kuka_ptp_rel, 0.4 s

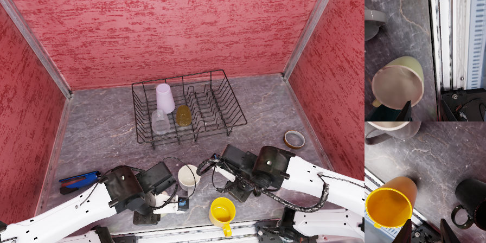R joints 56 68 58 -70 1 11, 123 -132 152, 11 12 -99, 70 -71 0, 36. L joints -62 66 57 -74 6 33, 75 124 151, -3 -15 -99, -99 10 2, 36. Camera -82 43 854, 56 -4 -83, -9 -100 -2

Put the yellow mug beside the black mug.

R: PTP_REL {A1 3.08, A2 0.25, A3 -3.35, A4 3.37, A5 -0.33, A6 -2.64}
R: GRIP(36.2)
L: PTP_REL {A1 -0.02, A2 -0.10, A3 0.00, A4 -0.07, A5 0.01, A6 0.01}
L: GRIP(35.6)
